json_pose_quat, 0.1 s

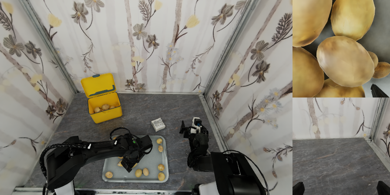R 366 -327 131, 98 -10 -15, -10 -100 1, 95. L 172 15 24, -1 -1 -100, 76 -65 0, 83. Camera -44 -50 803, 68 0 -73, 1 -100 1
{"right": {"position": [0.366, -0.327, 0.131], "rotation": [0.036, 0.758, -0.033, 0.651], "gripper": 0.095}, "left": {"position": [0.172, 0.015, 0.024], "rotation": [0.000, 0.910, 0.416, -0.005], "gripper": 0.083}}

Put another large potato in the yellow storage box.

{"right": {"rotation": [0.036, 0.757, -0.033, 0.651]}, "left": {"position": [0.169, 0.018, 0.020], "rotation": [-0.007, 0.908, 0.419, -0.003], "gripper": 0.073}}
